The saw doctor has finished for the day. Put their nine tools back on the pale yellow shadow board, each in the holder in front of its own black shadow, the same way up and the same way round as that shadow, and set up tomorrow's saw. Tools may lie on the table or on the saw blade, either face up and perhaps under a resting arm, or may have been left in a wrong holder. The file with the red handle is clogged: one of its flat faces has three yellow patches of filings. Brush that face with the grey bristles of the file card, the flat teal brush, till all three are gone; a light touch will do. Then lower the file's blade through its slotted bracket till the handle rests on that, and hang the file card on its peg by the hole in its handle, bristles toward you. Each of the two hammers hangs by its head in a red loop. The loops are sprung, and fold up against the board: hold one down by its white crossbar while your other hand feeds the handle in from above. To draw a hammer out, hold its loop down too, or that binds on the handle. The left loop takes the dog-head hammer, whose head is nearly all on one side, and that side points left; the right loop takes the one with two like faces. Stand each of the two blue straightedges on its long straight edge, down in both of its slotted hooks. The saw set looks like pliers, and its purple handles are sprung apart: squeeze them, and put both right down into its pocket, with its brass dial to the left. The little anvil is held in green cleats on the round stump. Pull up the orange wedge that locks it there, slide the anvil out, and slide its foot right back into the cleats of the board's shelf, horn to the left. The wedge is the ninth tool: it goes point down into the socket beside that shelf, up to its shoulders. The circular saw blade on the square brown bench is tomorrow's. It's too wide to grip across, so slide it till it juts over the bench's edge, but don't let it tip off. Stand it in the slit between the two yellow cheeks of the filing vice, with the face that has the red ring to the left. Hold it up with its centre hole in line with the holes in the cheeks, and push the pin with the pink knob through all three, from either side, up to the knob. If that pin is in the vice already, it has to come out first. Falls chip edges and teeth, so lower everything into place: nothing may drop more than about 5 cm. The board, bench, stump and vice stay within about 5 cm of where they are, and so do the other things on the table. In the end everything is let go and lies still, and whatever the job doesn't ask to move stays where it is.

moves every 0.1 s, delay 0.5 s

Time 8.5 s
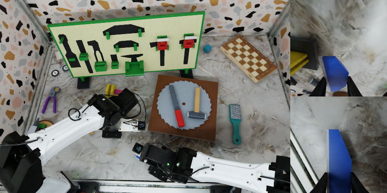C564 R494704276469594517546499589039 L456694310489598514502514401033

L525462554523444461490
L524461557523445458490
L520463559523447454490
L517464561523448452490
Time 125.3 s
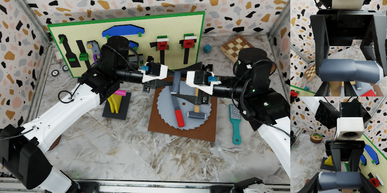C564 R509628318406522525516463592063 L513633325598516489484536408035

R499497498 L498501501
R499497498 L488499501
R500498499 L477498502
R500498499 L467496503
R500498499 L461495504
R509498503499503500490 L467506523503491511496
R519498507497506499490 L476519541506482520500
R536498516493513499490 L485527556509475528493
R549497522490518498490 L487539566510470532495
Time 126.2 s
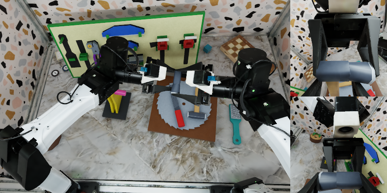C564 R509629319406522526517464592063 L510632324598515488483537408048

R554493534487525499490 L486551572508467535493
R554492543485530500490 L484556573508465537500
R545496557482535502490 L484552571509465537493
R539502568479540505490 L483546569511465537500
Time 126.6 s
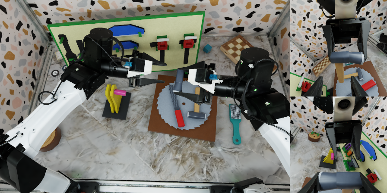C564 R512629321407523530521465592063 L503627328598520496487544411043

R527503576480543508490 L480542568511466536500
R518498582483546510490 L477540566511467535500
R502492578489543510490 L475538556508471530500
R493486573494541510490 L475535545506475526500
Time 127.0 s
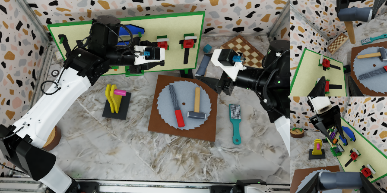C564 R530627333419528552545473585063 L503633347587542527499555417035

R492485558498534509490 L477528530503482520500
R495484546500529509490 L481521520501487514500
R503484528502520507490 L484517513500491510500
R506483516504513505490 L487515510499494508500
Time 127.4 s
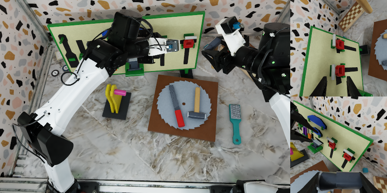C564 R537632358447541574579494561063 L503640366559557557505569427032

R506483508504508504490 L490516509498495507500
R502482505505505504490 L491516509498496506500
R500482504505503503490 L492515508498496505500
R499483504505502503490 L494513505498498504500
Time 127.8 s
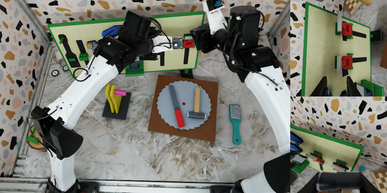C564 R533633372464543583592500540063 L501643371546560565505572431032

R498484503505501503490 L495507503
R498489502504500502490 L497501502
R498495501 L499497501
L500497501
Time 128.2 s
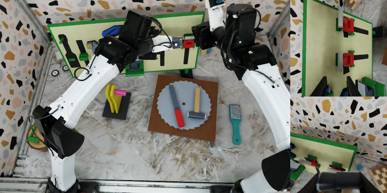C564 R535632374471543585595502532063 L499645372541562567504572431032

L500497501
hold
hold
hold
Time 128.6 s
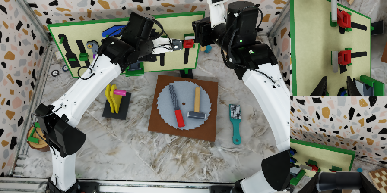C564 R534629375471539587595502531063 L498648373539564566502571430032

hold
L503506506
L506511513
L509516518
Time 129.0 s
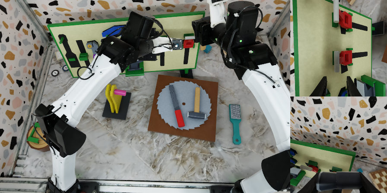C564 R534628375471539587595502531063 L499647373539563567503572430032

L510519520500500499500
L508518511503500499500
L508513503506500499500
L506508494511500499500
L505496487517500498500
L505482483524500497500
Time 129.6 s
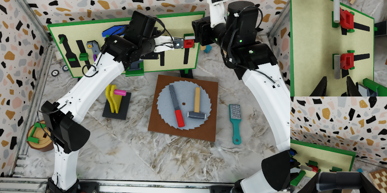C564 R534628375471539587595502531063 L500650376539564566502571430032

L510473483530501496500
L511473487532501496500
L511478486531501497500
L511482485530501497500
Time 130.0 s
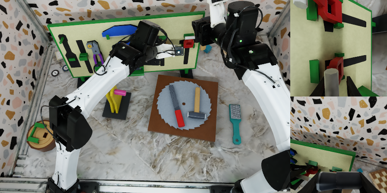C564 R534628375471539587595502531063 L500664378536566566500570429032

L511486483529502498500
L511491483528503499500
L511496483527503500500
L510503485525503501500
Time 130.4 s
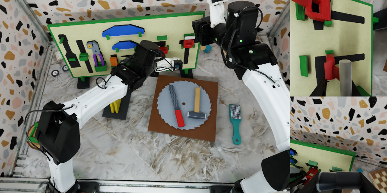C564 R534628375471539587595502531063 L499667373535549580500586448032

L508503492526501499500
L507497495520501498500
L507496493513502498500
L506497491506502499500
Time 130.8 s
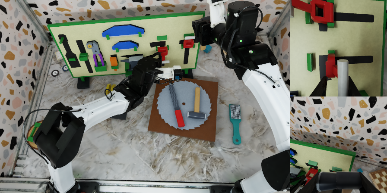C564 R534628375471539587595502531063 L500669371535529589500595469032

L505498491503502499500
L505500492
L504502492
L504502493
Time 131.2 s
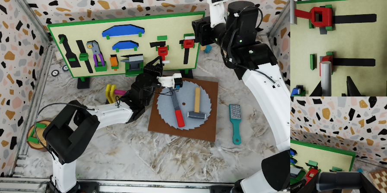C564 R534628375471539587595502531063 L501671370536511593500599488032

L502500496
hold
hold
hold
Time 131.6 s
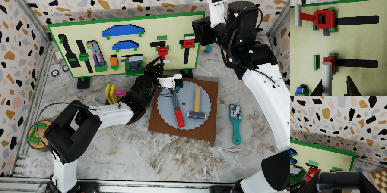C564 R534628375471539587595502531063 L502670369537508593500600492032

R493501497499502500490
R486501495499503499490
R474501492498507499490
R467501491498510499490
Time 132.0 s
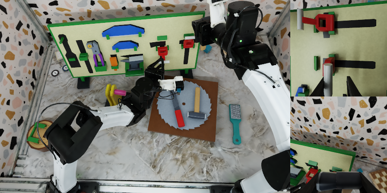C564 R534628375471539587595502531063 L502671368538507592500600492032

R461504499498514499490
R460511509497517498490
R463517523497519497490
R467521530496519497490
R474521531497518497490
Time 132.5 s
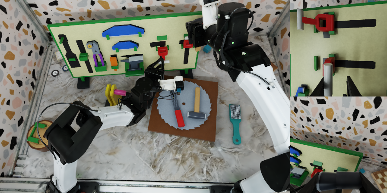C564 R525626373472538588595501530063 L502671368538507592500600492032

R477519528498517497490
R488521517498513497490
R496523507497509497490
R505526500497507497490
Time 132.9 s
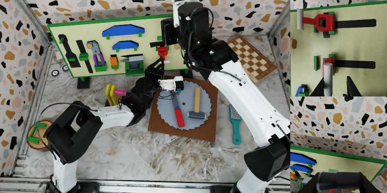C564 R507626378481538591598500520063 L502671368538507592500600492032

R507526500497505498490
R506522500498504498490
R505506499500503500490
R505495499502503502490
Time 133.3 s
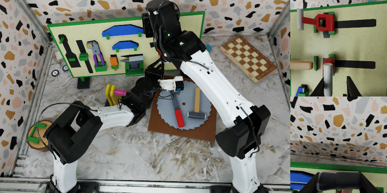C564 R498628385490537592599499511063 L502671368538507592500600492032

R505495498502503501490
R505495498502503501490
R505496498502503501490
R505495498
